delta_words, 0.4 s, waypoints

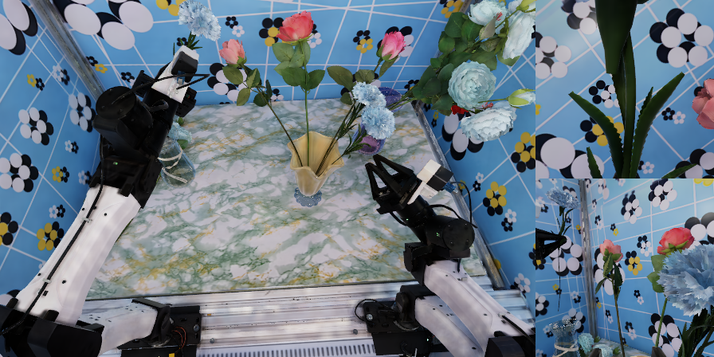R 212 505 350, -64 -44 63, 67 9 74, 27. L -176 355 488, 21 -18 96, 77 63 -5, 4. Camera 827, -2 85 53, 100 2 0

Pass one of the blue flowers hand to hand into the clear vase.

R right 35 down 29 away 23 tipnear 8 cw 6 tipleft 7 open 1 L right 1 down 1 away 3 tipaway 1 tipright 1 close 4
